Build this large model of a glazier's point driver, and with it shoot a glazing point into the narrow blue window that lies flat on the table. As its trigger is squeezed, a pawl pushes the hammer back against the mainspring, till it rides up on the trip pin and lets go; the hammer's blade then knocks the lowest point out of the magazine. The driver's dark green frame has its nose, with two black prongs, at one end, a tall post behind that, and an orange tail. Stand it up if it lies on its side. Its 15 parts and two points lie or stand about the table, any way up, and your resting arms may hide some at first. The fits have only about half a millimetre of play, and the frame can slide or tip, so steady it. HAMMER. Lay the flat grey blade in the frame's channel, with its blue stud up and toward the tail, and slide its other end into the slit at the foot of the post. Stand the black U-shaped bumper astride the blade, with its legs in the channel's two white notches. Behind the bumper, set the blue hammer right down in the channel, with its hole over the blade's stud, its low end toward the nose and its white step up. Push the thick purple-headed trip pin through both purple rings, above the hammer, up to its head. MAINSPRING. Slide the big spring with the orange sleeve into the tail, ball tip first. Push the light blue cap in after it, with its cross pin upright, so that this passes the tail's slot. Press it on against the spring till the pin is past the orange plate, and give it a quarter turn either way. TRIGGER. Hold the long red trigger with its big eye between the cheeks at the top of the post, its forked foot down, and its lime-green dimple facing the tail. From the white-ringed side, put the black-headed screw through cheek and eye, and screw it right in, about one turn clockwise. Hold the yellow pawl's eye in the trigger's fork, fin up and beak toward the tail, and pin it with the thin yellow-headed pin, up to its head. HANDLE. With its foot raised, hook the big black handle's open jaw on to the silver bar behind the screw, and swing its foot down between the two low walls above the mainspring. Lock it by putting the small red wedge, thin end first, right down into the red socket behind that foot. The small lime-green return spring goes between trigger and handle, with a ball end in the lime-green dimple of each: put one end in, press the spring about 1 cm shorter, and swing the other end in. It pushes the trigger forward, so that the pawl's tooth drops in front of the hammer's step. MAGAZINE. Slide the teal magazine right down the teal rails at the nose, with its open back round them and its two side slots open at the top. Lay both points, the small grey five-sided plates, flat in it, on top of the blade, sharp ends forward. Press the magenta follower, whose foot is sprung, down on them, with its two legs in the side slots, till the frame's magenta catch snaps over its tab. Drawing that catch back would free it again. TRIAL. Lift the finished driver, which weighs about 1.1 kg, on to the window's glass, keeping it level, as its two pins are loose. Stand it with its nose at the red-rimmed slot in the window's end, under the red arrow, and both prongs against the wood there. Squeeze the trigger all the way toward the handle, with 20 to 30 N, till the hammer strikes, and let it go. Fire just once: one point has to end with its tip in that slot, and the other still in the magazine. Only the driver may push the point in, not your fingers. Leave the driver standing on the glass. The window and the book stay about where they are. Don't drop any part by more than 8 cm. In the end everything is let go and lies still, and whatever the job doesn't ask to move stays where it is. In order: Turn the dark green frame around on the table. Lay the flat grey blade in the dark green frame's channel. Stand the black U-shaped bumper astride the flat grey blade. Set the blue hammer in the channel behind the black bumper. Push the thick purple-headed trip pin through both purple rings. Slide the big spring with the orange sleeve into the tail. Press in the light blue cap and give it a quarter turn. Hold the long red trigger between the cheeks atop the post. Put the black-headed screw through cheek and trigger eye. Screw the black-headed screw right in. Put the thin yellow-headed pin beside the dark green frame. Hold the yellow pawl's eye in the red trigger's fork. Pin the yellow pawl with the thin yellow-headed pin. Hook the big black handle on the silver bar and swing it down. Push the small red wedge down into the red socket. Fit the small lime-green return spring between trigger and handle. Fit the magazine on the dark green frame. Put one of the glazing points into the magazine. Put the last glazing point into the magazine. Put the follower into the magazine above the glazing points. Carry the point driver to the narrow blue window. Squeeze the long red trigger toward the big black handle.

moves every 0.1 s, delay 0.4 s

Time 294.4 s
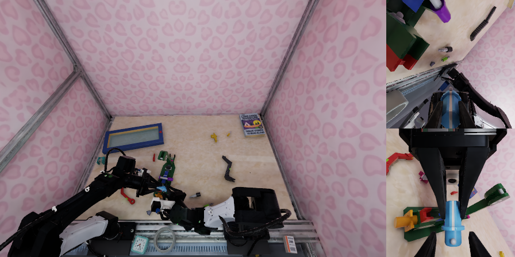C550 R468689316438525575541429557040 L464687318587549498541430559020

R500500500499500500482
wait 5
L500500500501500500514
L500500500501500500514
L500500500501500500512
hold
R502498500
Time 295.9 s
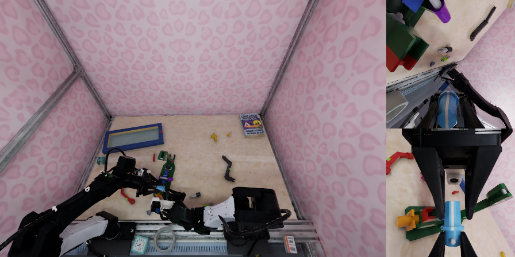C550 R468690316438526574540430558019 L464687318587549498541430558032

R501499500
R501499500
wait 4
R502501501
R502501501
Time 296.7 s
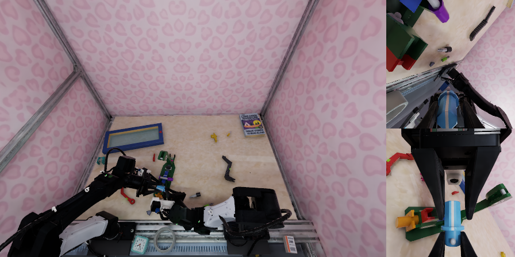C550 R468689316438526574541430558019 L464687318587548498540429558032

R501502500
R501502500
R501502500 L497500500
L494499501500499500500
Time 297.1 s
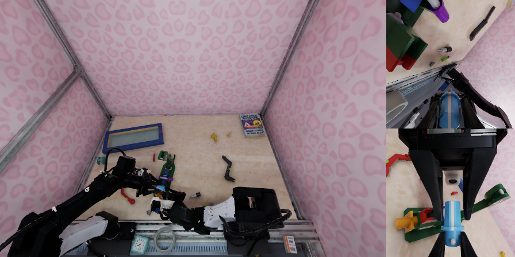C550 R468689316438525575542430558019 L464687318587548498540429558032

L489496500
L486493500
L484491498
L485487497
R502495500503496500490 L486483496498502498500
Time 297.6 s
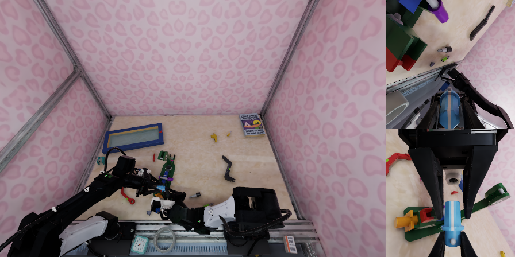C550 R468689316439525575541430558019 L463687318587549499541428557032

R505489499505493500490 L486480494498503498500
R509477499509487500490 L490466490501509499500
R509465498512481501490 L494453487503513499500
R505465497513479501490 L498447484504516499506
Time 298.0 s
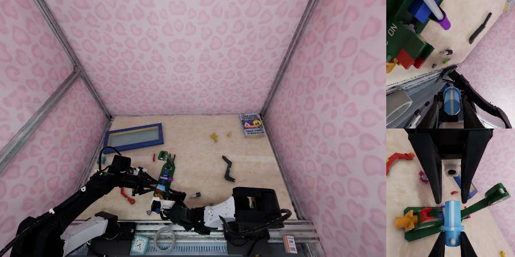C550 R468689316438525575541429558019 L458685319586550501541429557032

R500470494513479500490 L499449481503516499506
R496479491513479499490 L499455478501516500500
R495489490509483498490 L500469480497512499500
R494488489510481498490 L501469479499514500500
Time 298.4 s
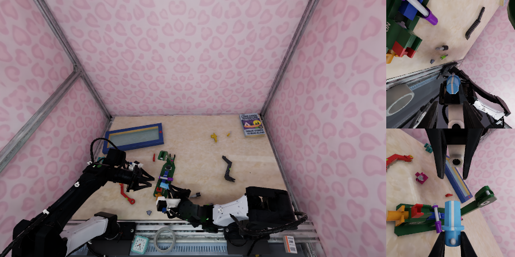C550 R474681318431517570537425555019 L456672320586552498547424545034

R493484488512478499490 L504466477502517500500
R494481488515475500490 L508470477506520501506
R494480486516472501490 L510481476508521501506
R492480483517470501490 L510495475507521503505
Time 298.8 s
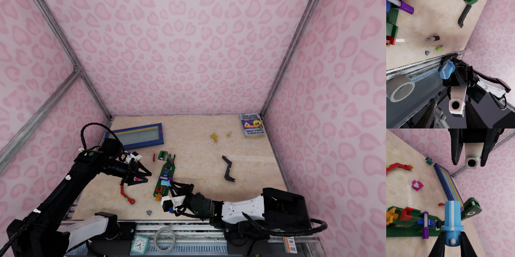C550 R475676318422512561528419552019 L456661317584553491553422533037

R492479480518469501490 L510499478508521504500
R492478478518468501490 L511498481510521504500
R493478477518467501490 L511497483511520503500
R493476477518467502490 L508499486509516503500
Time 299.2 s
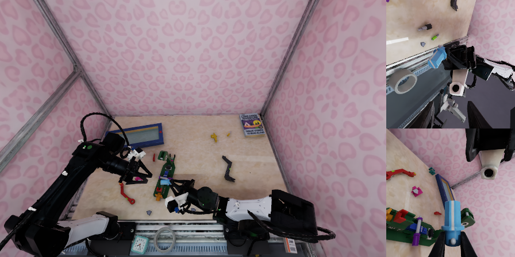C550 R476671319412506547519413546019 L460653311581555478558419511043

R492472478518466503490 L505500490506512503500
R490473479516465503490 L501500495503507503500
R489480480514467502490 L499500498501504502500
R491488481510472501490 L498499498
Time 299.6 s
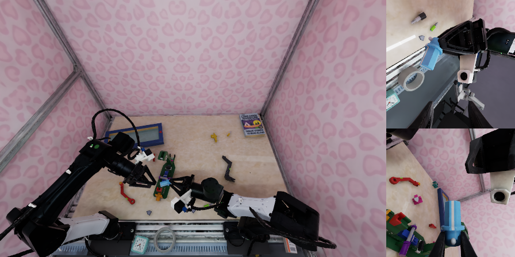C550 R476668317403502525508407537019 L464652305574560469559420487044

R493491482508474500490 L498499498498501502500
R494491485507475500490 L498499498497500502500
R494491489507477500490 L498499497497500502500
R494494490505479499490 L499499498497500502500
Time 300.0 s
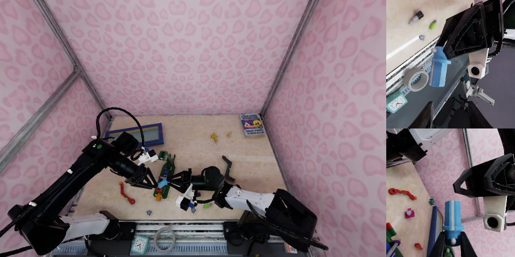C550 R473661314400497499503404526019 L465653304571562467559422480044

R496497490504480499490 L499499498
R497500492502485498490
R498503494500490497490
R499504496499493497490
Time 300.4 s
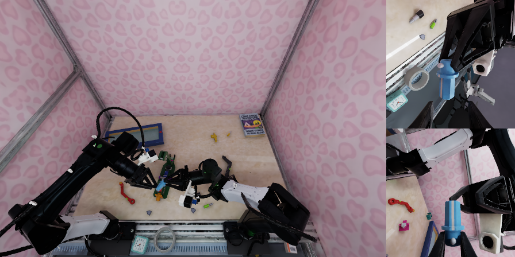C550 R472657312402496480500402519019 L464652304571562466560422481044

R499505498499495497490
R498504499498496497490
R498505500498497497490
R498505501498498497490
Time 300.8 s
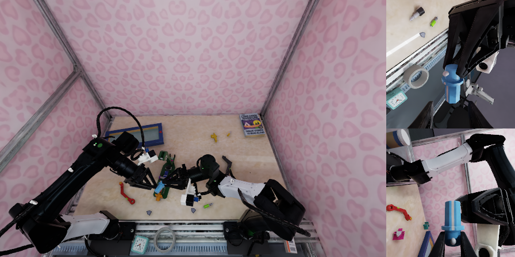C550 R472656310404496471499401516019 L464652304570563466560422482044

R499505501498499498490
R500503501
hold
hold
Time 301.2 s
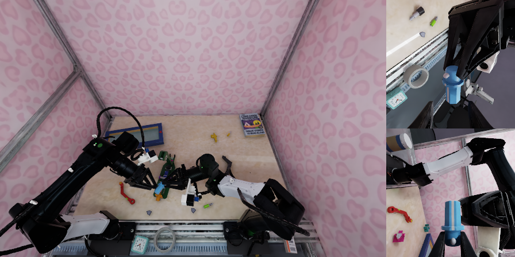C550 R471656310405497468498401516019 L464652303570563465560422482044

hold
hold
L501501500
L502502500501499500500
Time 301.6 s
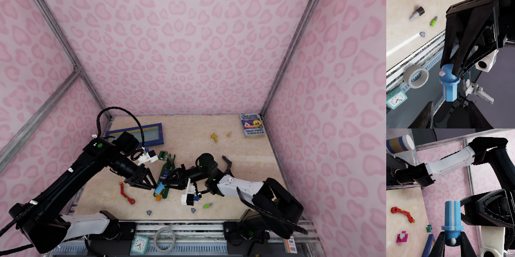C550 R471658310405498468497402517019 L464652303570563465560422482044

L504504500
L505507499501497500500
L506509498501497500500
L506510498
L506507500
L506508501
L506508500
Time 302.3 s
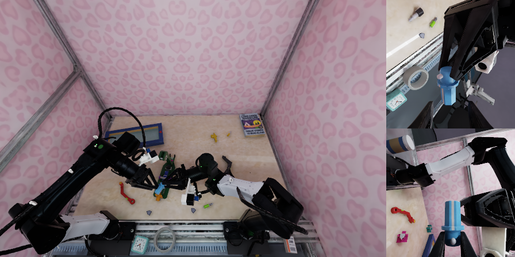C550 R471658310405498468497402518019 L466653303570563466561423481044

L504508499
L503506499
L503505500
L502505500
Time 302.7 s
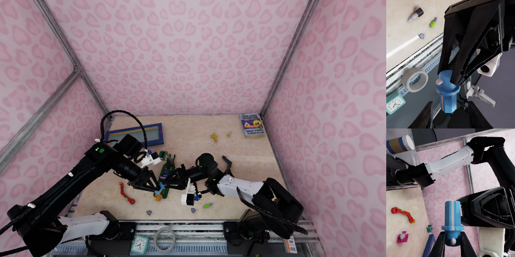C550 R471658310405498468496402518019 L468655302570563467561423481044

L501504500
L500504500
L500504500
L500504500
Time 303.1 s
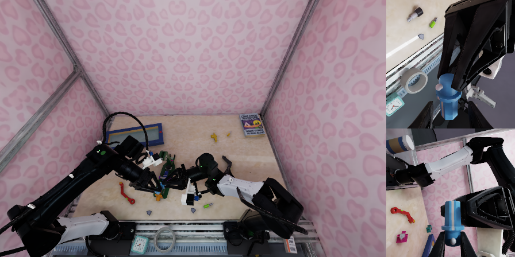C550 R471657310405497468497402517019 L469656302570563467561423481044

L500503500
hold
hold
hold
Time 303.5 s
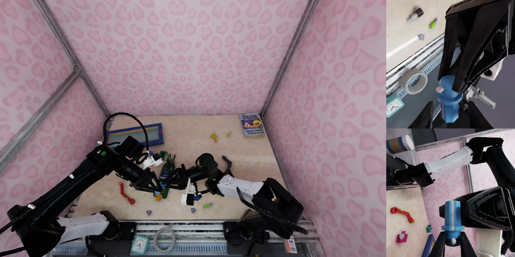C550 R471657310405497468497402517019 L469656302570563468561423482044

hold
L499500500500500501460
L499500500500500501460
L500500500500500500479
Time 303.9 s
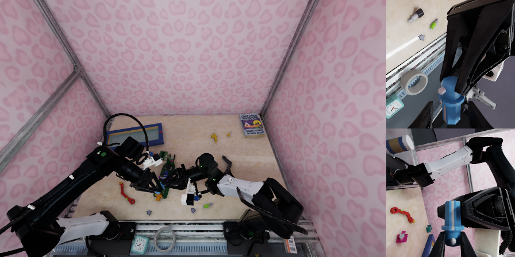C550 R471657310405497468497402517019 L469657302571563468561423482044

L499500500500500501482
L499500500500500501482
L499500500500500501482
hold
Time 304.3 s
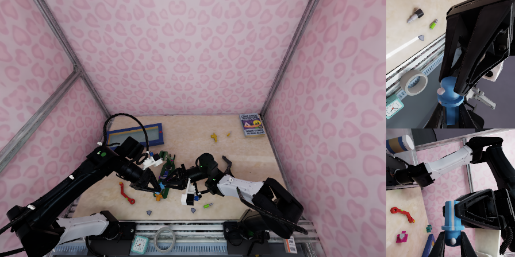C550 R471657310405497468497402517019 L469657302571563468561423482019

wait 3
R500500500500500500514
R500500500500500500514
R500500500500500500512
L502498500
L503496500
L503496500
L503497501
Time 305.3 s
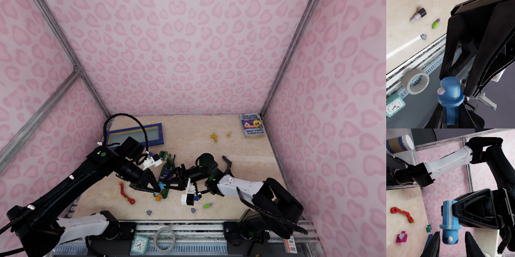C550 R471657310405497468497402517032 L468658302569565469563425482019

L503497501
L503497500
L502498500
L502498500
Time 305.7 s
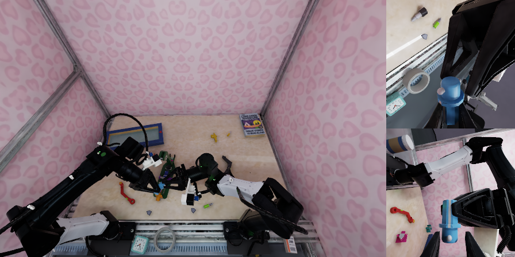C550 R471657310405497468497402517032 L468657302569565469563425482019

L502499500
hold
hold
hold
hold
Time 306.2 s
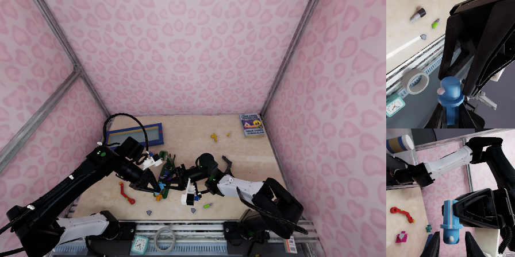C550 R471657310405497468497402517032 L469657302570564469562424482019

hold
R502501501
R504501501
R509501503
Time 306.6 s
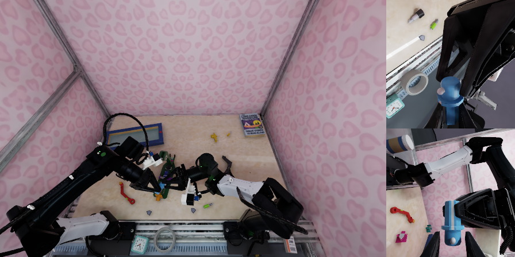C550 R471657310405497468497402517032 L469657302570564469561423481019

R514501503
R518501502
R519501500
R520501498 L499504499501500503490
R520501499498498499500 L498508497502499507490
R521503503493500498500 L497516495505499514490
